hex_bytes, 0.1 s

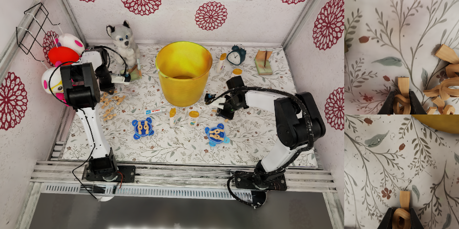R 215 857 489, -32 92 22, 35 -10 93, 19. L -319 856 616, 0 100 0, 23 0 -97, 19. Camera 873, -1 87 49, 100 1 0

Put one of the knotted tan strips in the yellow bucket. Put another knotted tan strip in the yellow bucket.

7FF7FE79D800800800DF18037FE7A1800800800E08
